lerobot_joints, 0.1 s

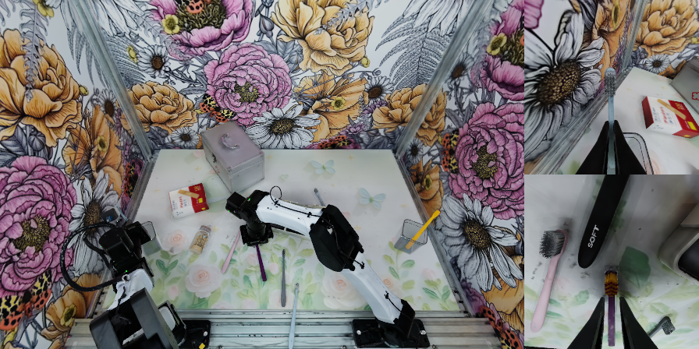R joints 54 141 118 -68 -1 40, 279 73 16, -1 -1 -100, 22 -98 1, 21. L joints 36 62 15 28 9 -3, 285 478 144, 85 42 -32, 47 -87 11, 7. Camera -140 55 883, 65 0 -76, 0 -100 0
{"right_j1.pos": 53.7, "right_j2.pos": 140.9, "right_j3.pos": 117.5, "right_j4.pos": -67.5, "right_j5.pos": -1.1, "right_j6.pos": 40.4, "right_grip.pos": 23, "left_j1.pos": 36.0, "left_j2.pos": 62.3, "left_j3.pos": 14.6, "left_j4.pos": 28.4, "left_j5.pos": 8.7, "left_j6.pos": -3.0, "left_grip.pos": 7}

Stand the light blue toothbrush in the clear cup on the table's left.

{"right_j1.pos": 53.8, "right_j2.pos": 140.8, "right_j3.pos": 117.2, "right_j4.pos": -67.5, "right_j5.pos": -1.3, "right_j6.pos": 40.3, "right_grip.pos": 24, "left_j1.pos": 36.5, "left_j2.pos": 65.1, "left_j3.pos": 12.3, "left_j4.pos": 34.4, "left_j5.pos": 10.1, "left_j6.pos": -2.7, "left_grip.pos": 0}
